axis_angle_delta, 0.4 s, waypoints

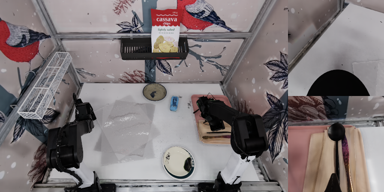R 316 -387 84, 1 -68 -73, -100 4 -4, 0. L 409 427 76, 67 39 -63, 50 -87 -1, 41. Camera -120 63 887, 64 0 -77, -1 -100 0

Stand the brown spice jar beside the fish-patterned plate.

right position: -0.2 0.0 -0.1; rotation: -0.01 1.00 0.09 0.9
left position: 0.4 0.2 1.8; rotation: 0.23 -0.96 0.17 3.0; gripper: 0.0
